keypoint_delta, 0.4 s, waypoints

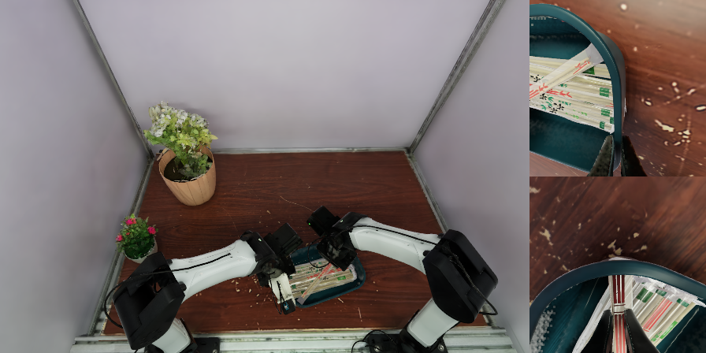R 212 857 349, 11 99 13, 72 1 -70, 9. L 42 822 284, 28 96 9, -91 29 -29, 6. Camera 896, -1 78 62, 100 1 0

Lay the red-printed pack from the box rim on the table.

R500470500510500489497499501 L498504499501500500491504497
